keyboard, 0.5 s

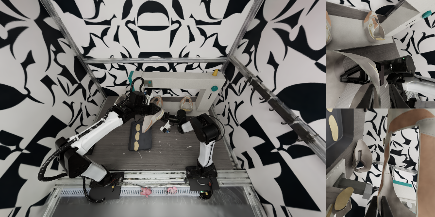R -38 642 436, -98 0 19, -5 -96 -28, 5. L -31 523 408, 71 55 43, 70 -64 -32, 21. Camera 802, 0 78 62, 100 -1 0

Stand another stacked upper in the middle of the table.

R> d14 f10 w5 k8 e3 j2 x5 L> a7 r12 s3 i1 l1 x1
